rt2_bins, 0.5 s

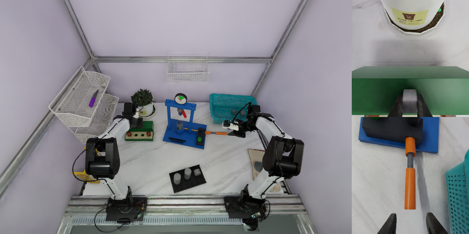R 380 -287 115, 30 44 -85, 95 -16 25, 39. L 447 300 110, 55 0 -84, 0 -100 0, 16. Camera -117 57 869, 63 -1 -77, -1 -100 0

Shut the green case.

0 128 128 128 128 128 128 147 116 128 144 127 105 128 214
